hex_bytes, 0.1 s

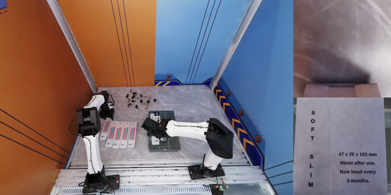R 50 759 395, 1 83 56, 100 -2 3, 94. L -324 819 522, 1 100 -7, 100 -1 -3, 48. Camera 847, -2 74 67, 100 3 0

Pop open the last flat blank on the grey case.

7EC7FC820800800800029800800800800800800A01
